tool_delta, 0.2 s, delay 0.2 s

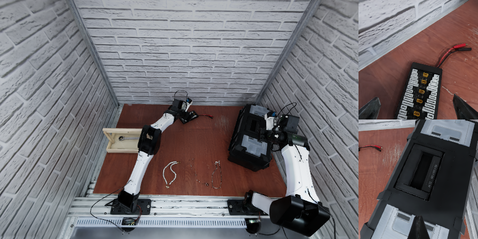R 451 644 429, 6 75 65, 100 0 -9, 0. L 78 817 730, 55 58 60, 73 1 -68, 92. Camera 891, 1 78 63, 100 -1 0

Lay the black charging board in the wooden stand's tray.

R500500500 L470502548499496500501
